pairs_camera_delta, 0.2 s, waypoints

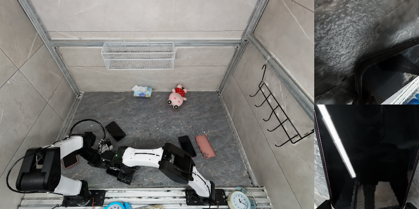R -145 376 809, 1 64 76, 31 -73 61, 72. L -281 349 834, 52 71 48, 79 -17 -59, 11. Camera 888, 0 -64 -77

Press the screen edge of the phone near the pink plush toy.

R: position x=+6 y=+10 z=+10 rotation rx=-0.6 ry=+1.5 rz=-1.3 grip=-1 | L: position x=+0 y=-5 z=+2 rotation rx=+1.0 ry=-0.2 rz=-0.1
